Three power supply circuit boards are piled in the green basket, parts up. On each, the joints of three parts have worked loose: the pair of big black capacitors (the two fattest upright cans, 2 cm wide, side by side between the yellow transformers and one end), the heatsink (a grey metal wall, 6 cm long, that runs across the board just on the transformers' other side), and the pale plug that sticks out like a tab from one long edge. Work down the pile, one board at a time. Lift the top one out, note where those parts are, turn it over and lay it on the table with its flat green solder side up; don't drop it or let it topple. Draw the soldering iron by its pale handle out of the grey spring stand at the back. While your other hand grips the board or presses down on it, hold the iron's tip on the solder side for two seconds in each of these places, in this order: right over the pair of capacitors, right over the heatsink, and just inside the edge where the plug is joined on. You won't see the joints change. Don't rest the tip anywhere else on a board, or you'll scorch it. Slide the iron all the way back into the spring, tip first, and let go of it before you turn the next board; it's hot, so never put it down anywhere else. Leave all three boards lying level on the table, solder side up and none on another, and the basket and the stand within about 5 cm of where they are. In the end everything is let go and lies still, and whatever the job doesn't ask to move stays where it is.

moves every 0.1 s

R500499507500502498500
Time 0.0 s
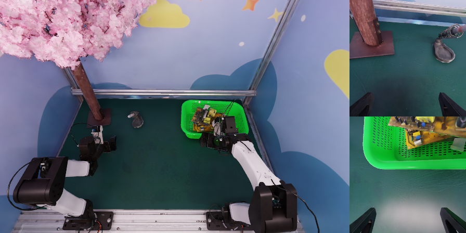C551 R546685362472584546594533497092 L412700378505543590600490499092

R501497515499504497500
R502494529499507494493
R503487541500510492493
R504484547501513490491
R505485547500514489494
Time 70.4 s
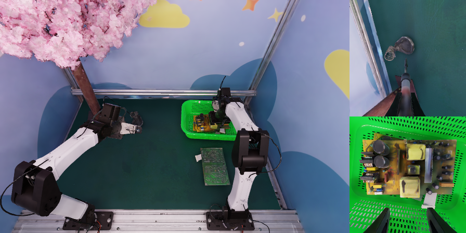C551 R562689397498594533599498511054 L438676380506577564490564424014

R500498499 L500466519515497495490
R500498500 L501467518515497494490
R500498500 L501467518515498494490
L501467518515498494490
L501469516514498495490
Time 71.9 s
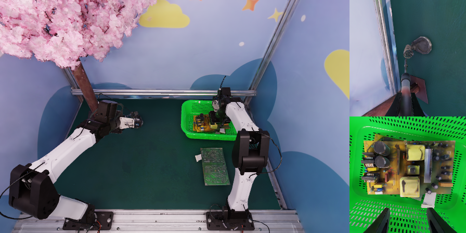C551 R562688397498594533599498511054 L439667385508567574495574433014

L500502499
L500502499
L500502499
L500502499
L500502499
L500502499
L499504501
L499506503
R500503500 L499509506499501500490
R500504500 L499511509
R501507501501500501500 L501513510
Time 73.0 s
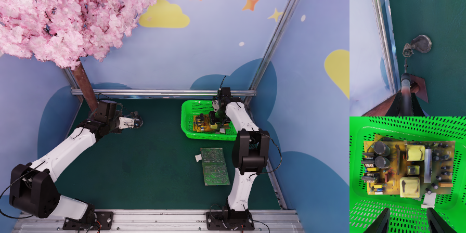C551 R562689397498594534599498511054 L437668386507568573494574433014

R501510501 L503513510
R501512502502499500500 L504510510
R502510504503500500500 L504509510
R503510505503500500500 L504510510
R503508507503500500500 L504510511
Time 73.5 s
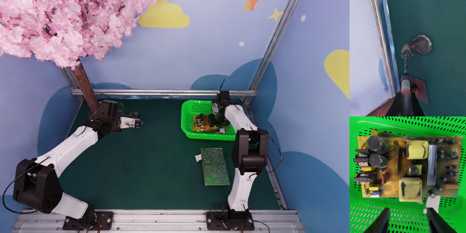C551 R562694397498594534599498511054 L438671388507568573494573432014

R502508507503500500500 L504510511
R502510507 L503509511
R502513506 L504509512
R502515506 L504510513
R502518506 L505514517
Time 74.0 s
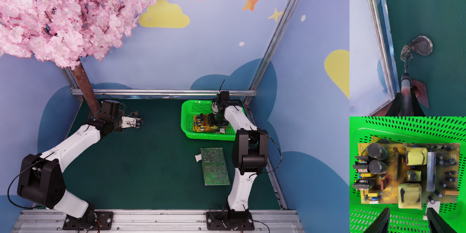C551 R562694399498592538599498511054 L438674391507568573494573432014

R502522505 L506517520
R502525505 L506522526
R502527504497499500500 L506524530
R502523502 L504519523
R502521502 L503517521
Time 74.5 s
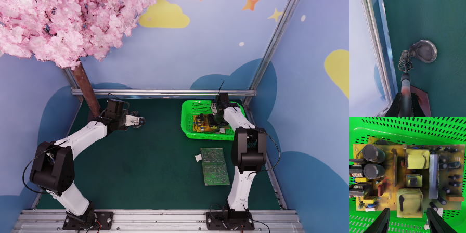C551 R562697401498592538599497511054 L440681399508569572494573432014

R502520503 L503515519
R502521503 L503517521
R502521501497500500500 L503515516
R502519501497500500500 L502513514
R502518500497500500500 L502510513
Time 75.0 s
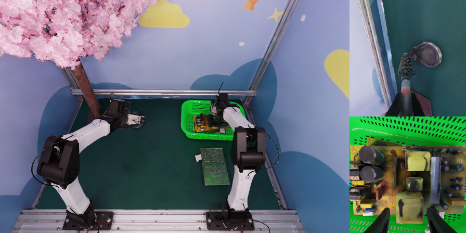C551 R562699402498592539599497511054 L440686404508568572494573432014

R502518500497500500500 L502511513
R501518500497500500500 L502512512
R502518500497500500500 L502511511
R502519499496500500500 L502511511
R502519499496500500500 L502510511
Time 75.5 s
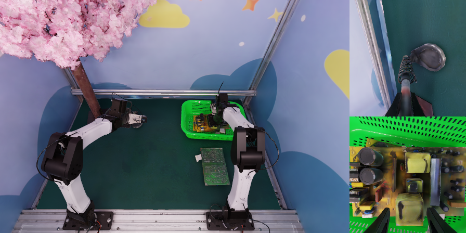C551 R562699402498592539599497511054 L441688407508568572494573432014

R501519499496500500500 L501509509
R501517499497500500500 L501507507
R502516499497500500500 L501506505
R502515499497500500500 L501505505
R501515498497500500500 L501505505
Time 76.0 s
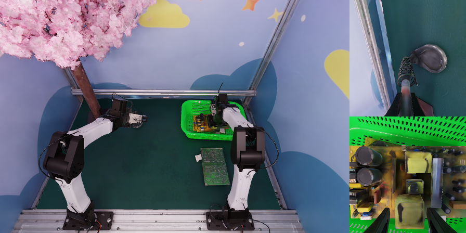C551 R562701402498592538599497511054 L441689408508568573494573432014

R501514498497500500500 L501505504
R502509498 L501503502
R501503500
hold
hold
hold
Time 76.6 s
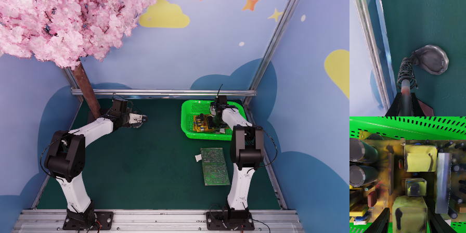C551 R562704402498593536599498511054 L441690409509568573494573432014

R501499500500500500460 L501500500500500500524
R500499500500500500460 L501500500500500500524
R500499500500500501464 L500501499500500500519
R500499500500500501464 L500503498
R500499500500500501464 L500504497
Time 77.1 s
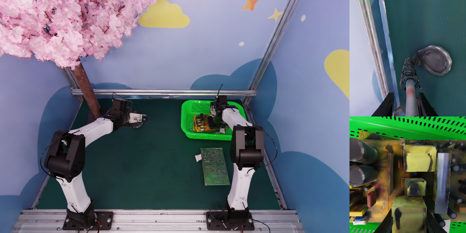C551 R562704402498593536599498511037 L441689410509567574494575434036

L500504497
R500494500 L499496488
R500488500 L498489480
R499470501 L497479469
R499453502 L495468461
R497441505 L496466463
R496436507504501501490 L497472466
